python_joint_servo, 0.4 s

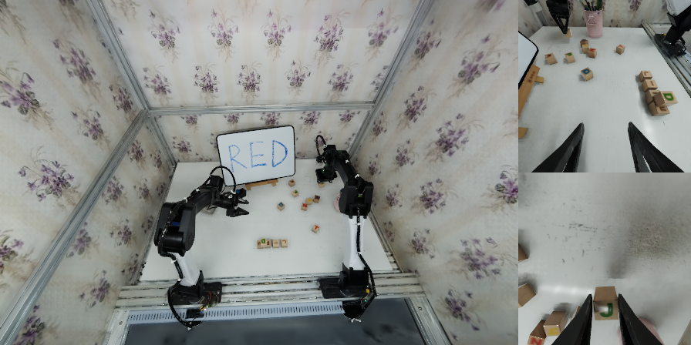R joints -4 141 129 -67 -1 -11, 517 -322 64, 20 2 -98, 15 -99 1, 29. L joints -11 105 66 -35 58 70, 328 97 114, -1 -86 -51, -100 0 2, 52. Camera -141 53 910, 66 -2 -76, -4 -100 0
right.servo_j([-0.070, 2.466, 2.246, -1.176, -0.020, -0.195])
right.gripper.move(0.029)
left.servo_j([-0.199, 1.840, 1.155, -0.608, 1.020, 1.222])
left.gripper.move(0.052)

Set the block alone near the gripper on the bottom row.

right.servo_j([0.054, 2.335, 2.137, -1.211, -0.035, -0.305])
right.gripper.move(0.000)
